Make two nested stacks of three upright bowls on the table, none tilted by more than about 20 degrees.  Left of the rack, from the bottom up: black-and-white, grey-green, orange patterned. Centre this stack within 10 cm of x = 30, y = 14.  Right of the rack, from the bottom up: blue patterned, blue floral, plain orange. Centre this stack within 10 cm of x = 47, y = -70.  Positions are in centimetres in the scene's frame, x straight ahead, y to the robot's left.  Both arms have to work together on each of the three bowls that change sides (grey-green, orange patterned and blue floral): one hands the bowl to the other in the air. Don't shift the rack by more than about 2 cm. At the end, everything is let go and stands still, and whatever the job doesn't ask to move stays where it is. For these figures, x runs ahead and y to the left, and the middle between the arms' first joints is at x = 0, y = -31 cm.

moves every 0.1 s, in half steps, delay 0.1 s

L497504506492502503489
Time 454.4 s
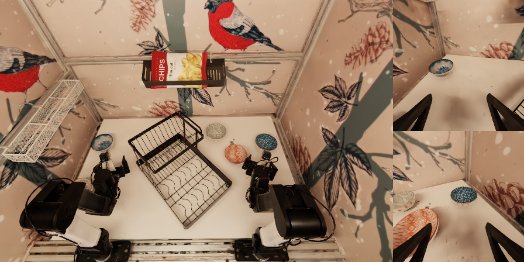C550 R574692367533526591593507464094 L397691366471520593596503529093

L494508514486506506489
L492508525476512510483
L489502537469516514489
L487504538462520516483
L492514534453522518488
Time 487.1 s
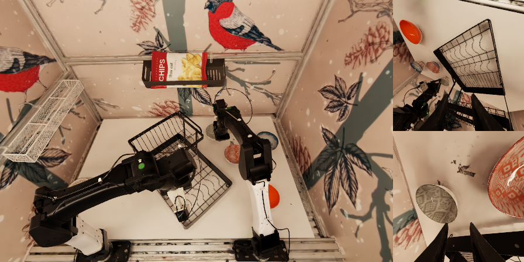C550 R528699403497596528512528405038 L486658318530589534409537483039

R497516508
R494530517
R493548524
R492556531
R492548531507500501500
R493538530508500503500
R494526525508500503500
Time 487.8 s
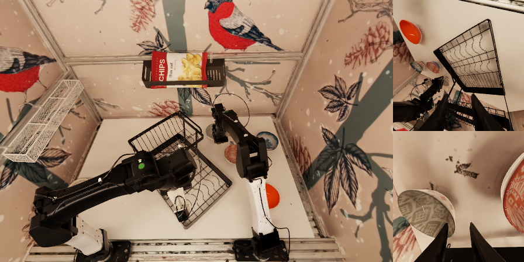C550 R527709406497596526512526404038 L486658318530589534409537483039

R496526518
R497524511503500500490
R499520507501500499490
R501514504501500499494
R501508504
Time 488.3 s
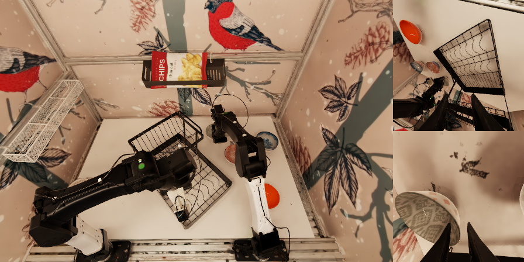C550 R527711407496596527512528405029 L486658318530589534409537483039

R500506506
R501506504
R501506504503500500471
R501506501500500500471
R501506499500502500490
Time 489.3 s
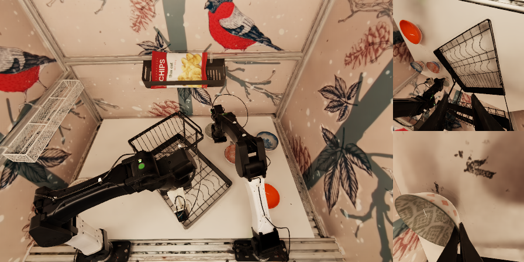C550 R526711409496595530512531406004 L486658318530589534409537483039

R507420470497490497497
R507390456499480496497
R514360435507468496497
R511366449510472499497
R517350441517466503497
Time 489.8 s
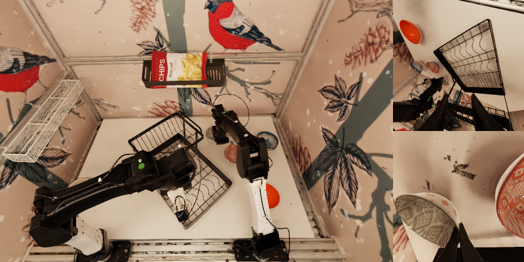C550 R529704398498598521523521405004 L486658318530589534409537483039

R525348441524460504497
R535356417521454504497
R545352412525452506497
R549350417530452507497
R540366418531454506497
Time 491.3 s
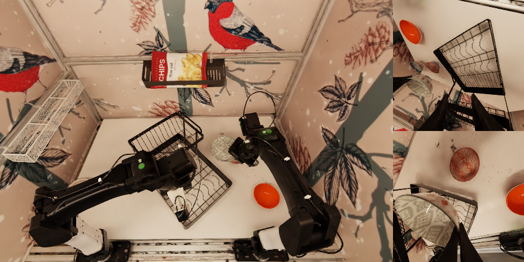C550 R535668348479593531579535449004 L486658318530589534409537483039

R448480431517468503497
R446484438517470503497
R446488443518472501497
R463480469517482503497
R465478479517486506497
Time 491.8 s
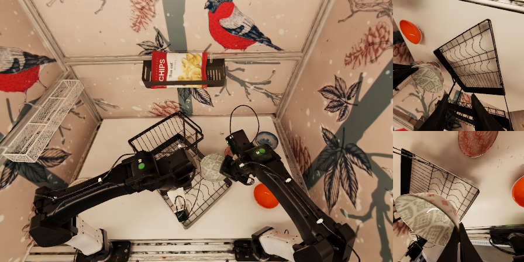C550 R526671334476594526589532467004 L486658318530589534409537483039

R465478484518488507497
R463482480518488507497
R469476489517492511497
R473470499518496513497
R475468503518498513497
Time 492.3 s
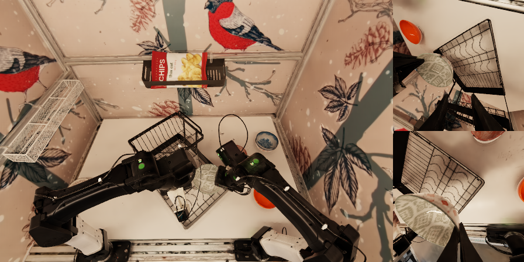C550 R523674328477594525592529476004 L486658318530589534409537483039

R472468500518496513497
R472470500516498513497
R475470503516500513497
R476470504514500514497
R476468504516498516497
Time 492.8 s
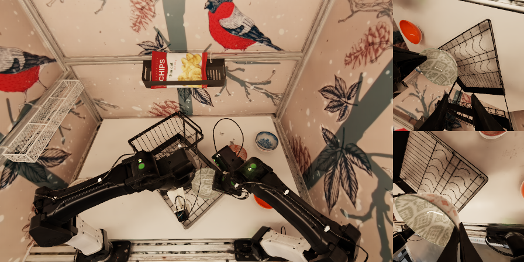C550 R520675324477594525594528481004 L486658318530589534409537483039

R476468504516498516497
R477466508516500516497
R482466513516502516497
R483464517514504514497
R484464516514504514497
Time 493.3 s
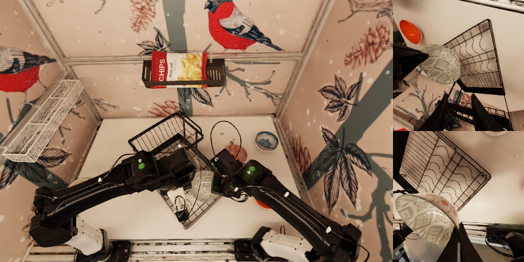C550 R519675323476594525594529483004 L486658318530589534409537483039

R484464516514504514497
R484464516513504516497
R484466516511502514497
R487472513510502513497
R489478511507502507497
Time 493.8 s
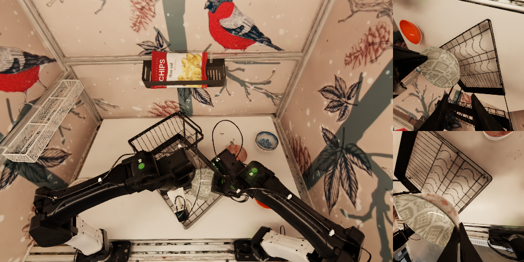C550 R518673324473592529593533483004 L486658318530589534409537483039

R492484508506500506497
R494490506
R496496501
hold
hold
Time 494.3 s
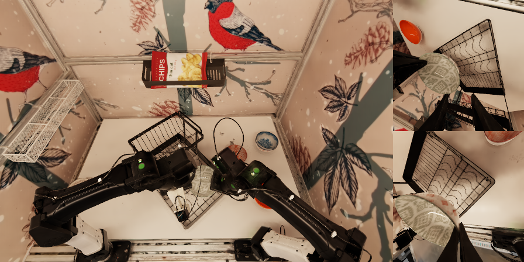C550 R517671325471590531592536483004 L486658318530589534409537483039

L506512503503500497500
L510524507507500496500
L517538514508500494500
L523532520511502489500
L528522523511502486500
L530516524511502486500
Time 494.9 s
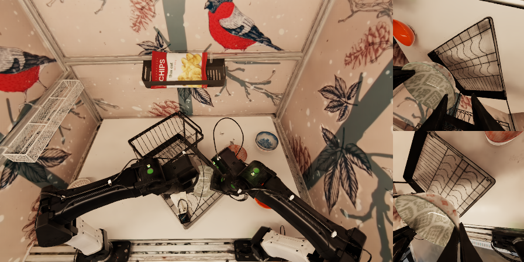C550 R517671325470590531592536484004 L488669320529589535408536484039

L527504521508500486500
L523504520506500489500
L514500514506500492489
L508498511503500494489
L506498508501498496493
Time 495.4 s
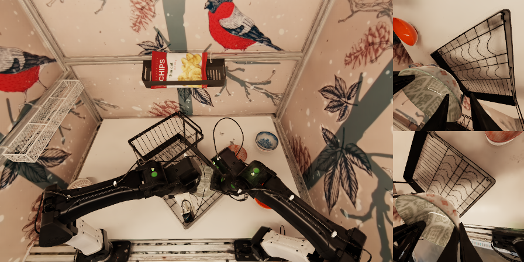C550 R517671325470590531592536484004 L491671321533587537409540486029

L504496507
L503496506
L503496506
L503496506501500499472
L501498504501500499472
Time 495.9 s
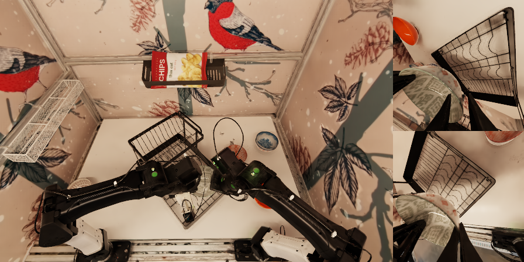C550 R517671325471590531592536484004 L491670322533587537410541486011

L501498501501500499490
L506496500
L506496500
L506496500
L506496500
L504496501
R500502497497500500521 L504496501
R501502499499500501521 L504496501
R500502500499500501516
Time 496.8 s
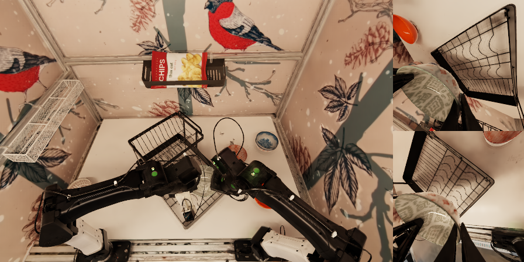C550 R516670325470590531592537484023 L491671322533586538410541486005

R504506499
R507508499 L500496500
R507508499
R516486490
R521464482
R530442476499502496506
R538432473499502496506
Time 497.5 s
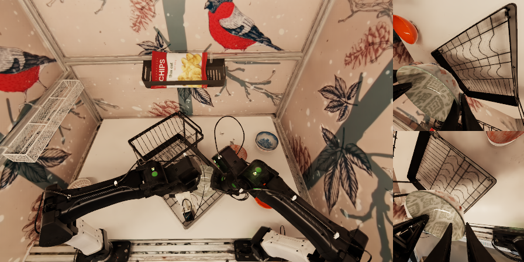C550 R517665324468589532591538484026 L491671323533586538410541486005

R554450489493510496507
R569472501489518494500
R578502518484524493505 L476490493497494500496
R571516525482524496500 L453484484497490500496
R559532534482522499505 L431478468496482501496
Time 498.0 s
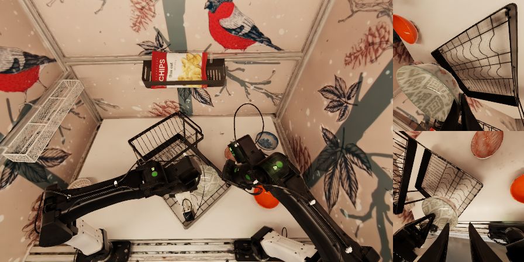C550 R529657328472589536587539471035 L490670322533586538410541485005

R550540541483520500500 L414472453494478503496
R540550542484518501500 L411474448494472503496
R533560547484518501500 L411482442494470503496
R527570549483518503500 L411488439493468504496
R524570552486518503500 L409492443492464503496
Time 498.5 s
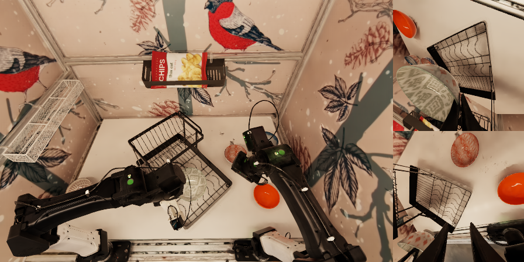C550 R539665337478592532581536453038 L477664312531587539414543472005

R525570554487520504500 L409490446494462500496
R525568554490522504500 L407492449494460497496
R528566557490524504500 L404494452494458494496
R530566555489526506500 L402496456493456493496
R534566557489528506500 L401502460492452489496
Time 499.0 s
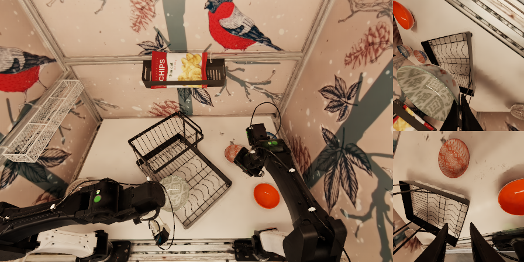C550 R545676349481594529573533441038 L463660300530586541425548454005

R534566554489530506500 L401506466490450487496
R535568552487530504500 L401514477487446484496
R534568551486530506500 L405520490484444484496
R535570549486530506500 L408530507484442487496
R534566551489530506500 L414538516483444492496
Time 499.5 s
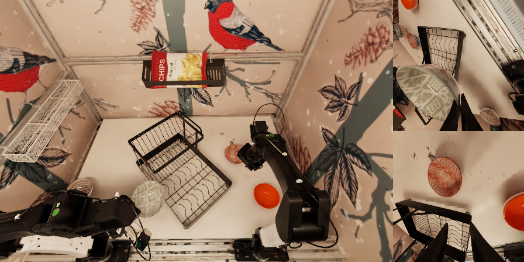C550 R552688359484595525562530427038 L447661294532585541449552431005

R533558552490530504500 L415546525483444497496
R531554557492530506500 L418550528483448503496
R521534541496524504500 L421550531484452507496
R514518523497516503500 L424548531486458508496
R504506504497510503500 L426544528486464508496
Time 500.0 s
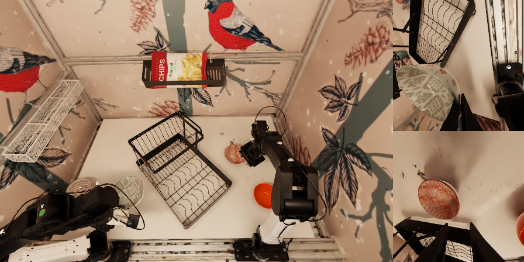C550 R557697367485596524551528419038 L430669302518588543485546412005

R504504499496508501500 L431542527487468510496
R504506499496508501500 L432538525489470508496
R504506496496506501500 L434534524489472508496
R503506497496506501500 L431530524489470506496
R503506497 L431526524489470506496
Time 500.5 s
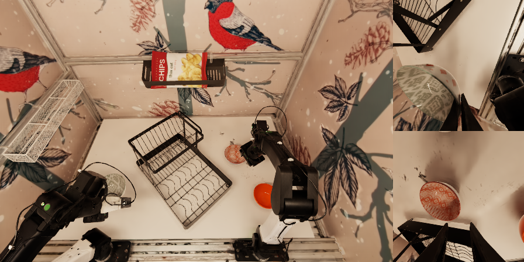C550 R557697368485596524549528417038 L413676308498592540515540409005

R503506497 L429524523487470504496
R501504496 L428522524487472504496
R501502496 L425520524489470503496
R499500496 L425518524490472501496
R499500496 L425516524493472499496
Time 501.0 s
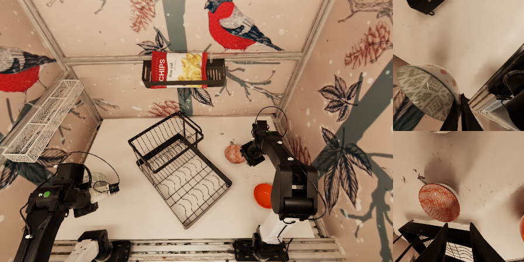C550 R557698368486596524547528416038 L396679313484594531541535416005

R499500496 L424512525494472497496
R499500496 L424510531499472499496
L426506537500474500496
L449496534504486501496
L453492535506488503496
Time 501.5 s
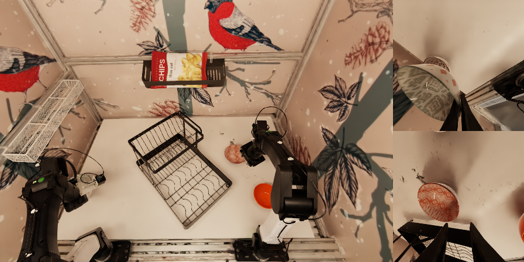C550 R557698367485596523547527416038 L381684317480596521560529425005

L456494533506488503496
L455496531506486503496
L462498527504488501496
L469498523506490503496
L475498520506492503496
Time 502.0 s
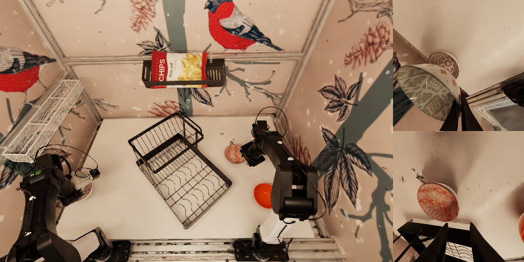C550 R557698367485596523547527416038 L375685321477595521565531430005

L479500518504494501496
L482504516503494500496
L483506514501494499496
L484508513503494500496
L486508511500494500496
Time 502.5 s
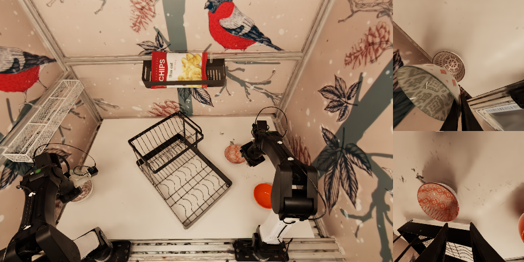C550 R557698367485596523547527416038 L372686324476594523566533433005

L490506507
L493506501
L494504500
L496502499
L496502499
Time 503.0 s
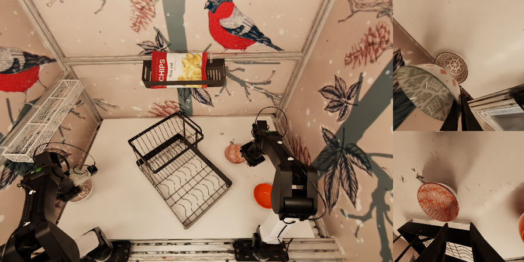C550 R557698367485596523547527416038 L371687325475594523567534434005

L497502497
L497502497
hold
hold
hold
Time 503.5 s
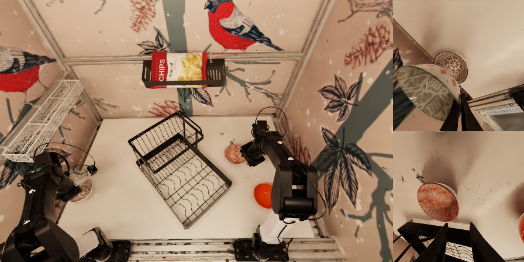C550 R557698367485596523547527416038 L370688325475594522568533434005

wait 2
R499518507 L497514503503500500496
R494534514 L494528508
R493552518 L494550511504500499496
R492568520 L499570510
R489570514 L501574507
R487566513 L500566508506502497496
R489554511 L499554513507502499496
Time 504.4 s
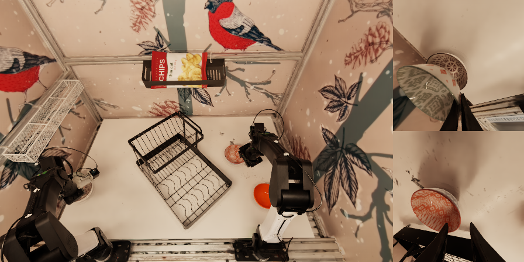C550 R556706371485596523547527416038 L369698326476595521569532435005

R492546508 L500548511507502499496
R494534503500500500490 L503540511507502499496
R496528499499500499490 L506534508506502497496
R496522496499500499494 L506526506
R496522493 L507520504
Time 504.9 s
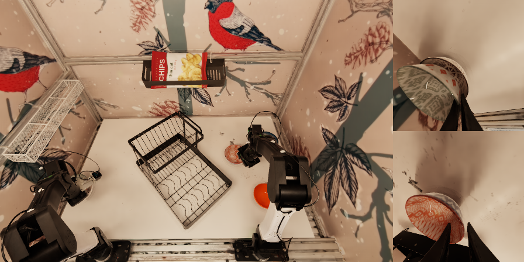C550 R556709373485596525547529416029 L368703327475594523569534435005

R497524492496500499471 L508516500503502497521
R499524490496500499471 L510516499503502497521
R497520492497498500490 L511516497501502496515
R499516493 L514518494
R499516490 L511514494
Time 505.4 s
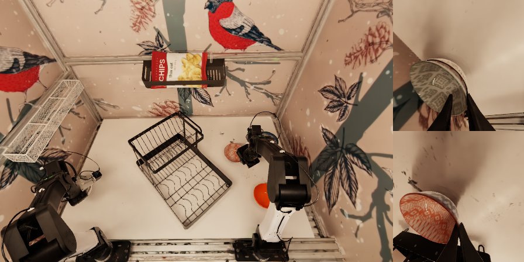C550 R555710373485596525547529417004 L368704327475594524569534436024

R500514489 L508508497
R500514489493500499496 L513484490
R500514489493500499496 L520460483
R500490489493498499496 L527432476497504497506
R500464489494498497496 L533408473497506500506
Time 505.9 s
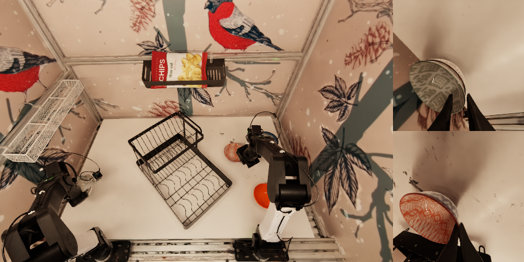C550 R555710373485595526547530417004 L370701326475593526568536436026

R500436477497490497496 L544416479497514503507
R500410469501480496496 L557436477494522503500
R501394470508476494496 L558460476492524503500
R501376470517468494496 L557466477492526506500
R500364475525464494496 L555464482494530508500
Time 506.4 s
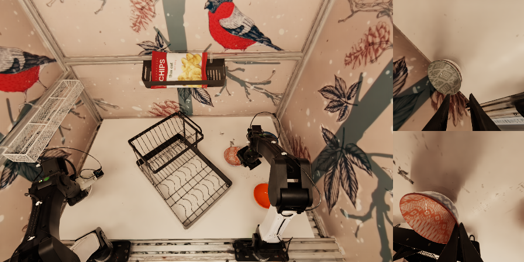C550 R555705365486597518555523419004 L378689325476592532560540431033

R501370479528464494496 L549464484496528510500
R499374470528464494496 L549466482496528513507
R494380463528462494496 L551468483497530514507
R491388463528464494496 L548468483497528514500
R483392455528462494496 L548468480499528516500
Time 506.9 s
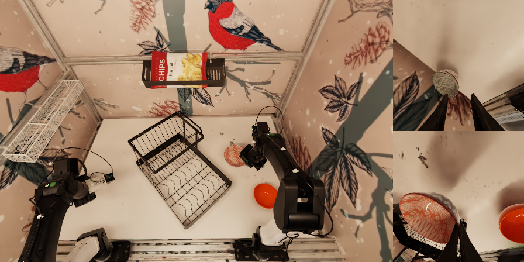C550 R555687357486596525572528436004 L392683323480589540538545420039

R472400446527460496496 L551470480499530516500
R470416453523466497496 L541472482500524514500
R462426451521466496496 L544468482500524514500
R455434449521466496496 L551464480501528516500
R442440445523464494496 L562458480504534516500
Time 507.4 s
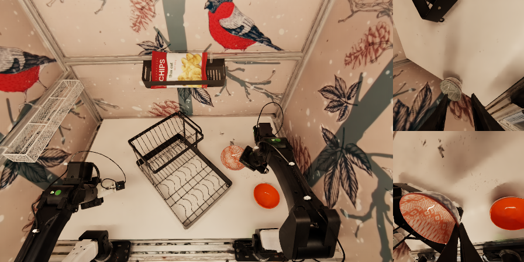C550 R549678349484594530584529454004 L404680322485587546517548414039

R438440446523464494496 L562456477506532517500
R434444453523464494496 L558456479507530518500
R434450459523466494496 L557456480510530518500
R432458463523466494496 L551456483510528518500
R434460465523470494496 L549458484511528520500
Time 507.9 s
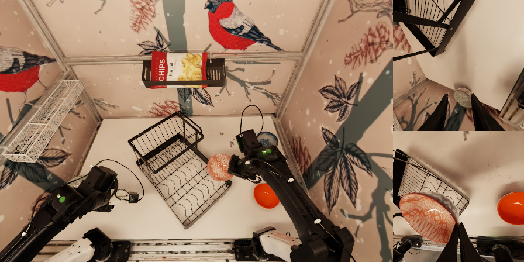C550 R533673339480593531595526481004 L421674317497584554486553416039

R434460468524472496496 L551458486511528520500
R432460472524474499496 L554458486514530520500
R432460475524476501496 L554458486516530518500
R431458479524478501496 L554458486517532517500
R428458482525478503496 L554458483518532518500
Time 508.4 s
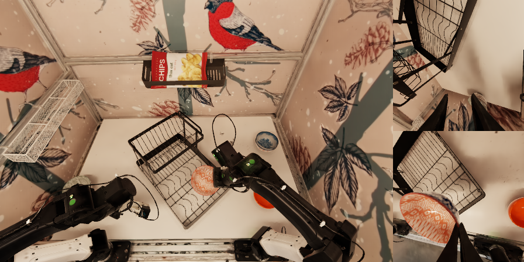C550 R518673329480593531598519508004 L437670312506582557459554427039

R424458486527480504496 L557458483518534518500
R419454490527480507496 L558458484520534517500
R414448496528482508496 L559460486520534517500
R414444499528482511496 L562460486520536517500
R415440503527482516496 L564462487521536516500
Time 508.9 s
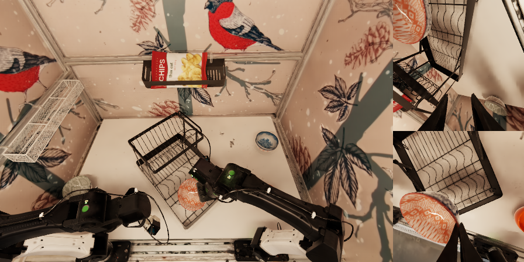C550 R503675320481593532594508533004 L453666306516579559435553446039

R436438513524490518496 L544466496517526511500
R458438520520500520496 L540470500518524510500
R472438525518504521496 L537468500517522508500
R477438523516504521496 L542470497517522508500
R477440523514504523496 L538474499516518507500
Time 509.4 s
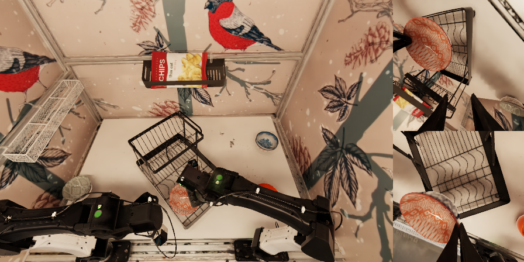C550 R499675320481592534593506537004 L462665303521578559425551459039

R477440520514504523496 L531474503514516506500
R477440520514504523496 L525474503514514506500
R480446520513504521496 L523474503514514506500
R487460513510504516496 L521476501513512504500
R496476507506502508496 L520478503513512504500
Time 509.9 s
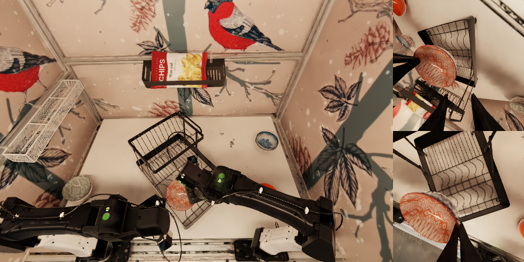C550 R496668322474588539592511536004 L466664302524577559421550466039

R500492503 L520478503513510504500
L518476504513510504500
L513476504511506503500
L507476507513504501500
L504478507511502500500
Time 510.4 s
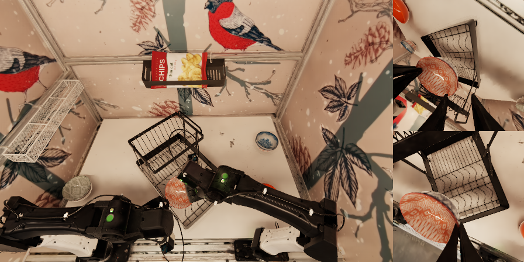C550 R496667322473587540593512536004 L468664302525577559419550470039

L501478507510502501500
L501480507510502501500
L499480507510502501500
L499482507508502503500
L497490506506500503500
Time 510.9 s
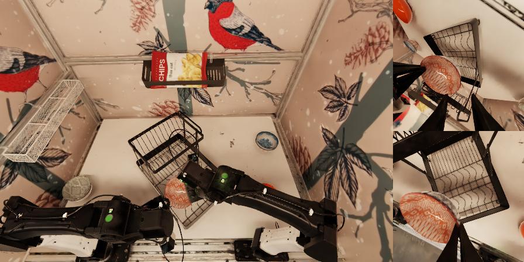C550 R496667322473587540593512536004 L469662302527575561419551472039

L496496504
L494502500
L496502499
hold
hold
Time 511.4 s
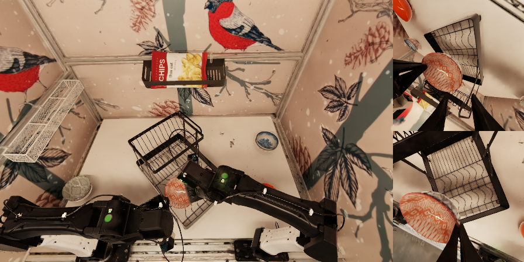C550 R496667322473587540592512536004 L469661303525574562418551473039

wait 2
L504516510
L507530521500500497500
L514546531
L514556537
L520548531499504496500
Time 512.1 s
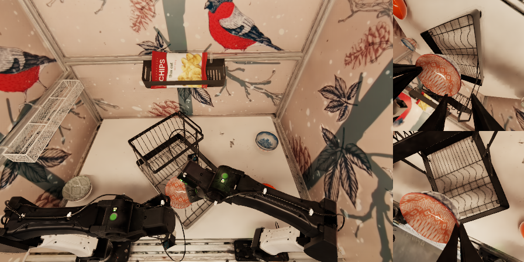C550 R496667322473587540592512536004 L469667307523574563417549473039

L524542527499506493500
L523536520499506493500
L520532517497506494500
L516522510497504494489
L513518504496504496489
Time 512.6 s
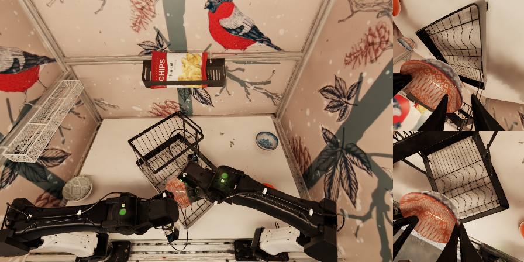C550 R496667322473587540592512536004 L471671311525573564418551474035

L508516500494504497493
L504518499
L501518499
L501518499
L501514499496500499472
